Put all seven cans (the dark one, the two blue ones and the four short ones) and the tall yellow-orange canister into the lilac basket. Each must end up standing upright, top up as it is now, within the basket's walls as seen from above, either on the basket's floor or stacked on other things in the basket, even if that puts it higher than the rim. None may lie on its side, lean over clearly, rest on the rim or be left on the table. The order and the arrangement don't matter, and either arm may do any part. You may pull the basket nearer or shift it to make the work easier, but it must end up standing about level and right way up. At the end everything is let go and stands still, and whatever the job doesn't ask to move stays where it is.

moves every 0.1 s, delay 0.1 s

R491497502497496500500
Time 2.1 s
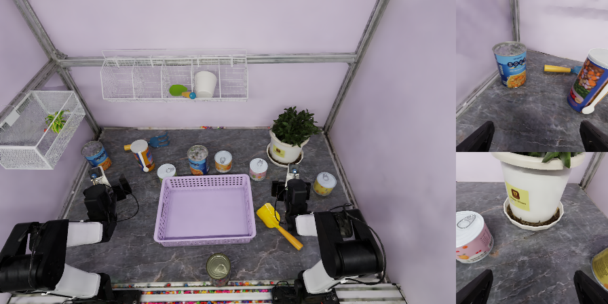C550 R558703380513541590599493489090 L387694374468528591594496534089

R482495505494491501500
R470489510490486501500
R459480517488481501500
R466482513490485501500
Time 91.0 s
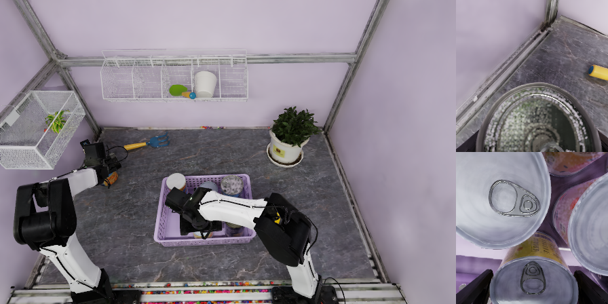C550 R476711335498598518599500513088 L367702395454565561580501559085

L500500500500500500494
R502500499 L500500500500500500494
R504500498499500498500 L500500500500500500504
R504493497 L500485502504499501500
R504485496 L500470505508498502500
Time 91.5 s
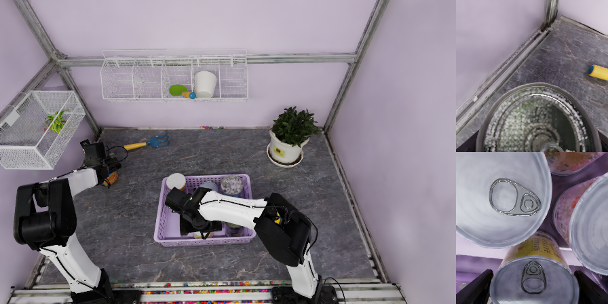C550 R476711335498598518599500513088 L367702395454565561580501559085

R503478495 L500455508512496503500
R501480497 L500455508512497503500
R503470496 L507449501513496504500
R505459494 L516442494515496504500
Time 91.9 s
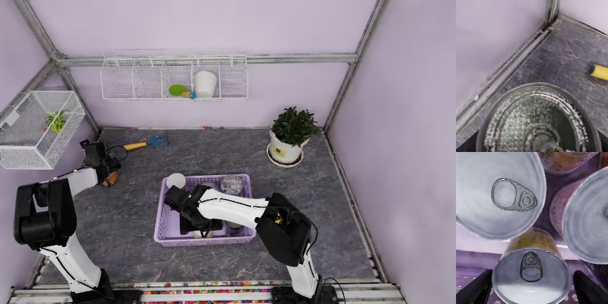C550 R477708334500599516599497513088 L367701394453566559580502560085

R505452496503500501500 L527440488516496504500
R506450498504500501500 L532440484517496503500
R508455499505500501500 L528445485517495502500
R511462503505499500500 L525449484516495502500
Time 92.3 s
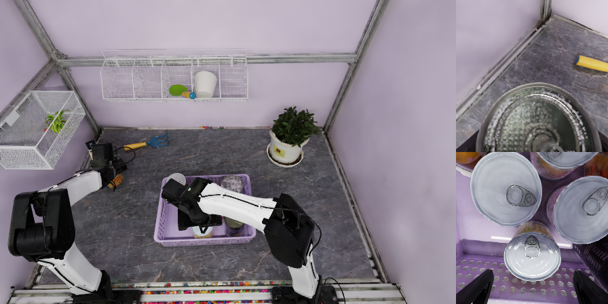C550 R476698334499599517599499513088 L377696389454565561581503559085

R513467505506499500500 L524452481515494502500
R514468508507499500500 L524453480515494502500
R516468512508499501500 L526450479515495501500
R519469517509499501500 L526449479515495500500
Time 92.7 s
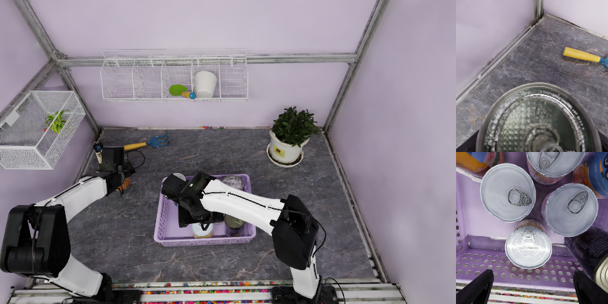C550 R478692335499598519599498514088 L388692382454564562581502558085

R521470519509499501500 L525450478515494500500
R524473520509499501500 L524452477514494500500
R527476520509499501500 L523455475513494500500
R529479519509499501500 L521457474512494500500
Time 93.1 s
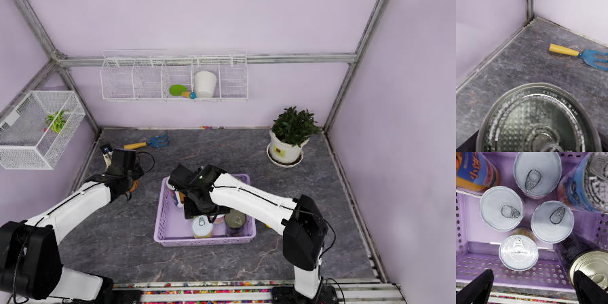C550 R483687340498597525599498514088 L400685376456562565583500556085

R530484519509499501500 L521457474512493499500
R529486519509499502500 L522456474512493499500
R527488518508499502500 L521455476512493499500
R526488518509499502500 L521454477513493499500
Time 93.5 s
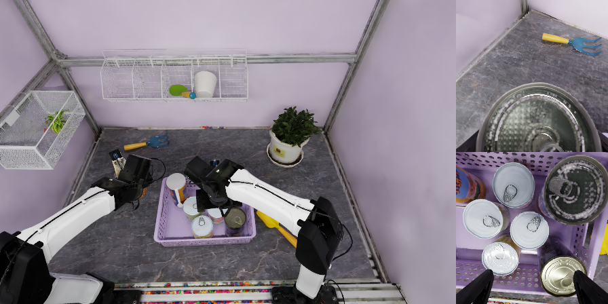C550 R494684346499596529599498513088 L413682366459565564585501553085

R525488518509499502500 L521454476514493499500
R524489517509500502500 L518456476513493499500
R523489517508500502500 L518459475512493499500
R523490517508500502500 L518462475511493500500
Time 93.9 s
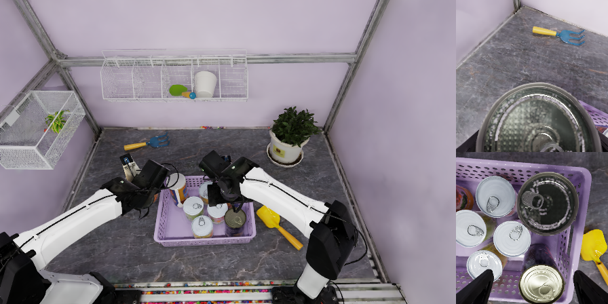C550 R501684350498595532599498512088 L424678359462565565586499551085

R522490515508500502500 L518465475511494501500
R518490513508499502500 L519471475508495502500
R514490511507499502500 L518476474506496503500
R511490510507499502500 L518477474506497504500
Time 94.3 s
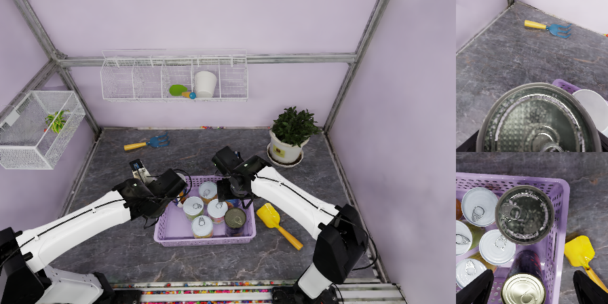C550 R507683354498594535599498510088 L436674351465567566587497549085

R508491507506499502500 L506477483507496504500
R507492506506499502500 L504479485507496505500
R506491505505500502500 L503481486507497506500
R507491505505500502500 L507482486507498506500
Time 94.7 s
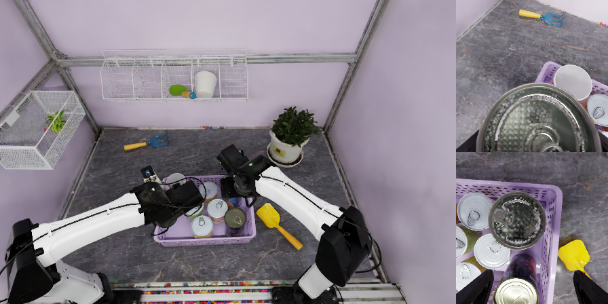C550 R510683356498593537599498511088 L445674343466569564587499549085

R506491505505500502500 L507483486507500506500
R505491504505500502500 L501481492507499505500
R504491503505500502500 L496482494507498505500
R504492503505500502500 L494483495507498506500
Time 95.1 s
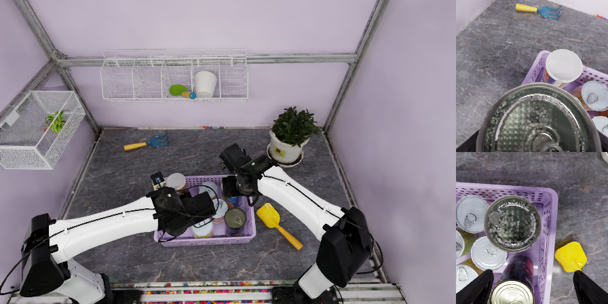C550 R511683357498592538599498510088 L451676340467569564588499547085

R504492503504500502500 L495484495506499506500
R504492503504500502500 L494484496506500506500
R504491503504500502500 L494484497506500505500
R503491502504500502500 L493484496506500505500
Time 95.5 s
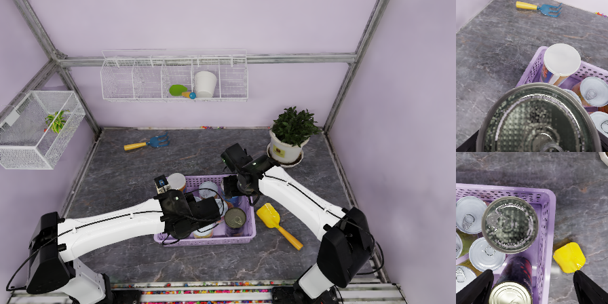C550 R512683357498592538599498510088 L453677338466569564588500548085

R503491502504500502500 L494485496506500506500
R502491502505500502500 L493484497505500506500
R502491502505500502500 L491483499505500506500
R502491502504500502500 L488481500506500506500
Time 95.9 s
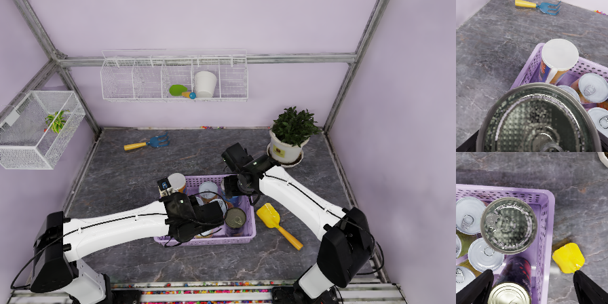C550 R512683358498592538599498510088 L455678336466569564588500548085

R502492501504500502500 L487481500505500506500
R502493501504500502500 L487481500505501506500
R501496501 L487481500505501506500
R500498502 L488483500505501506500
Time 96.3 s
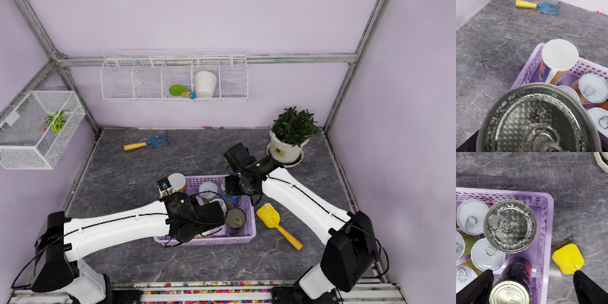C550 R513681357496591542599500511088 L455677336465569563588500548085

R500500502 L489484501505501505500
L490485503505500504500
L492488503505500502500
L495492503504500501500
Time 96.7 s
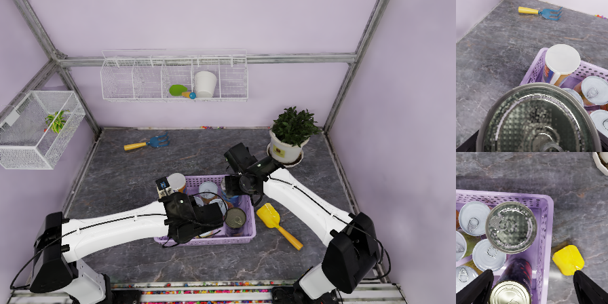C550 R513681358496590542599500511088 L453675336463566565588502548085

L498497501
L500501501
L500503500
L501503500
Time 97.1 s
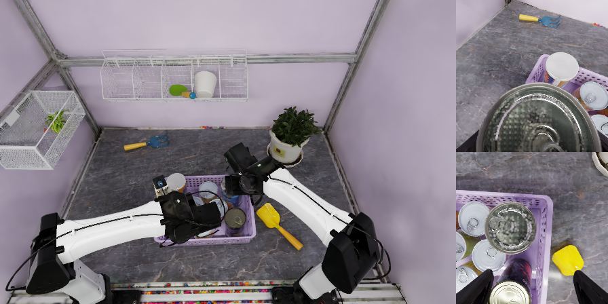C550 R513681358496590543599500511088 L452672336463564567588501548085

L501503500
L503511500
L506519500
L507533501
L507546501
L507544501
L506543501
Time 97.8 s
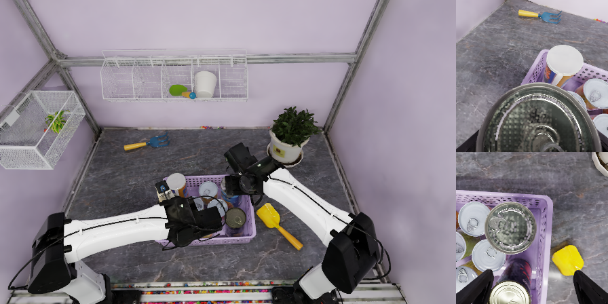C550 R513681358496590543599500511088 L453680336462564567588502548085

L505538501
L502536500
L501533500
L501528500
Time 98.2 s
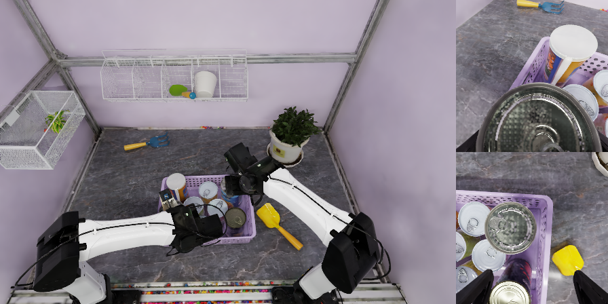C550 R513681358496590543599500511088 L453689336463564567588501548085

L501525500
L500522500
L499521500
L499517500
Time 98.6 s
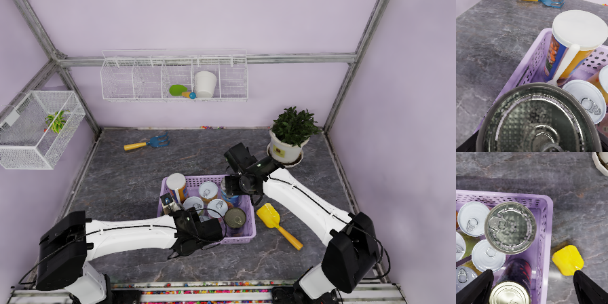C550 R513681358496590542599499511088 L453694336464564568588500548085

L499516500
L498517499
L497519499
L497518499
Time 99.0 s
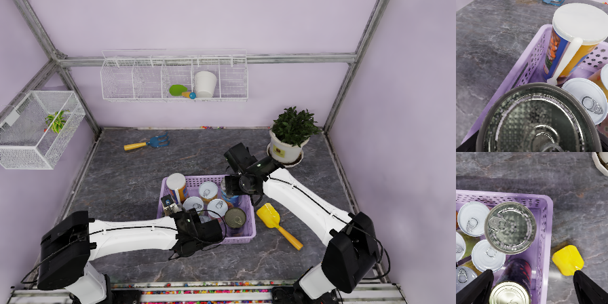C550 R513681358496591542599499511088 L453697336464564568588499548085

L497515500
L498511500
L498510499
L497510499498501502500
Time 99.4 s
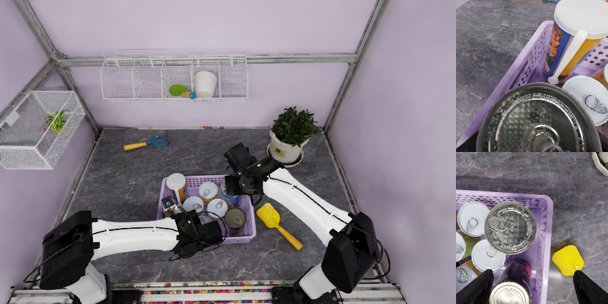C550 R513681358496591542599499511088 L453698336464564568588499548085

L497510499498501502500
L497509499
L499505499
L500503500
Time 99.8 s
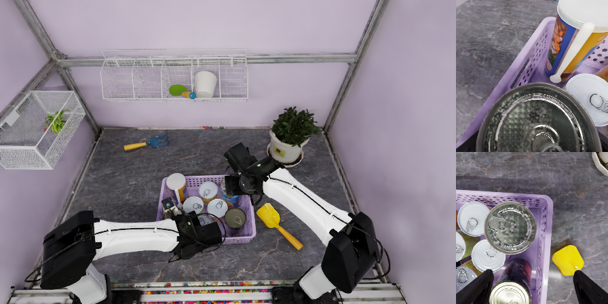C550 R513681358496591542599499511088 L453700336464564568588500547085

hold
hold
hold
hold
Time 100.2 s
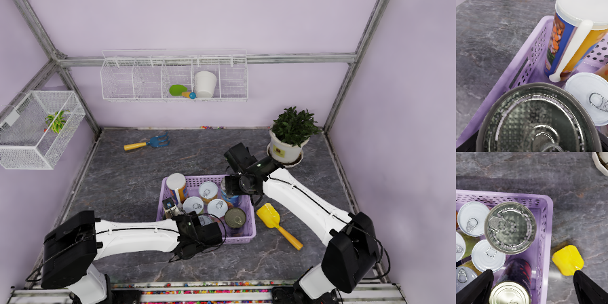C550 R513681358496591542599499511088 L453700336464564568589500546085

L499501499499499500514
L499501499500499500505
hold
L501505496497499499500
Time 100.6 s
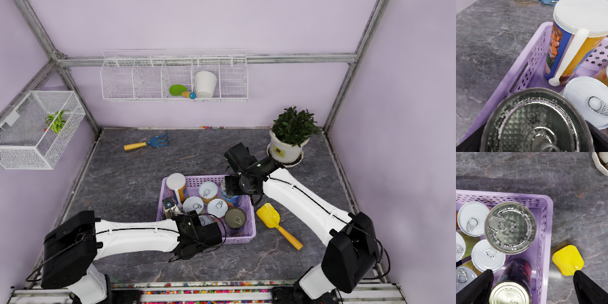C550 R513681358496591542599499511088 L452699337463561570589501546088

L501506495495499498500
L501507495495499498500
L501507492492499498500
L500506489490498499500
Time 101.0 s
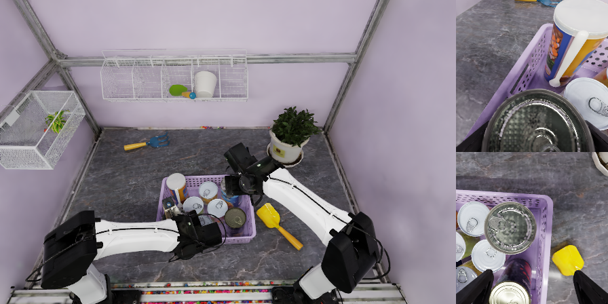C550 R513681358496591542599499511088 L452699337463562570589501546088

L502497485492497498500
L503489482494496498500
L507478476497497499500
L510469472499499501500
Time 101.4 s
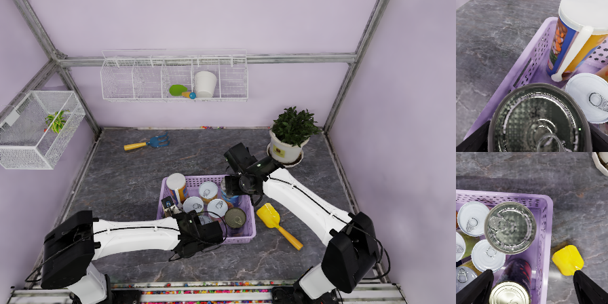C550 R513681358496591542599499511088 L453697334463566565587501549088

L507467475499501502500
L500470480499500504500
L484473492499500505500
L475471500500500504500
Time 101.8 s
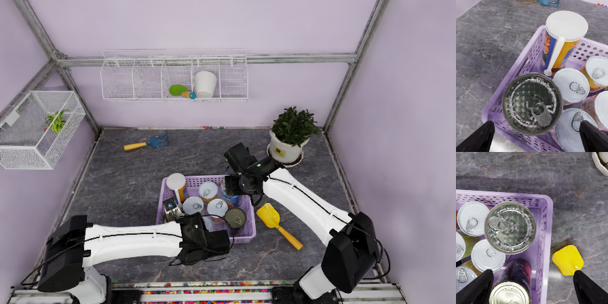C550 R513681358496591542599499511088 L458687328464565567588500547088

L470470506
L469469510501501501500
L477480508501502503500
L487491503500503505500
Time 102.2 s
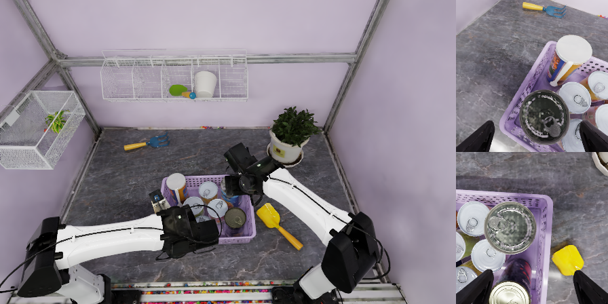C550 R513681358496591542599499511088 L449677330465566567587496550088

L494499500500503506500
L496501500500503505500
L496502500500502504500
L497502500500502504500
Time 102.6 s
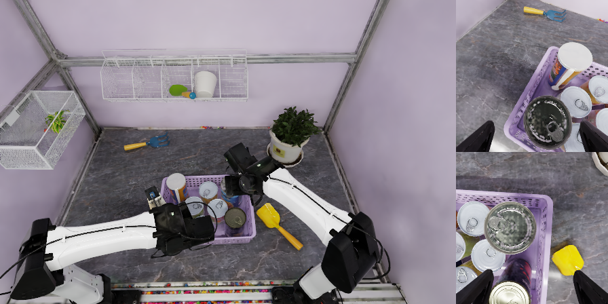C550 R513681358496591542599499511088 L449676330464565567587498549088

L498501500500502503500
hold
hold
hold
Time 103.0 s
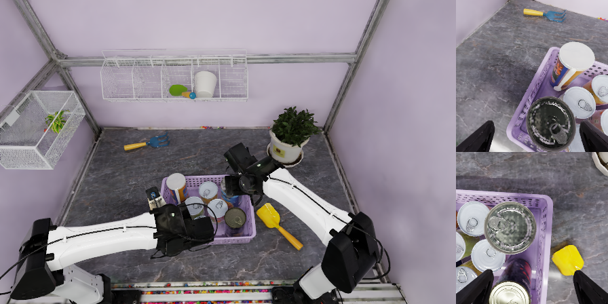C550 R513681358496591542599499511088 L448677331463564567588501547088

hold
hold
hold
hold
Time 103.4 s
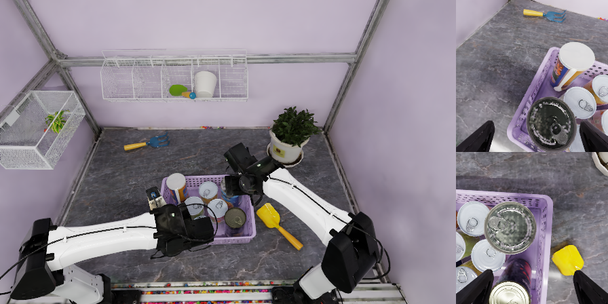C550 R513681358496591542599499511088 L448677331463564567588501547088

hold
hold
hold
hold
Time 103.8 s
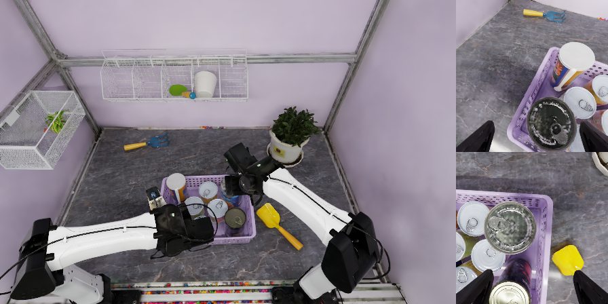C550 R513681358496591542599499511088 L448677331463564567588501547088

hold
hold
hold
hold
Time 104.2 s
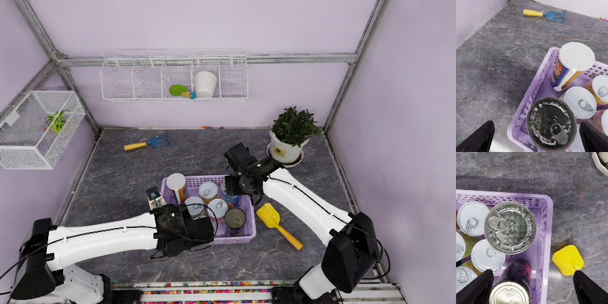C550 R513681358496591542599499511088 L448677331463564567588501547088

done
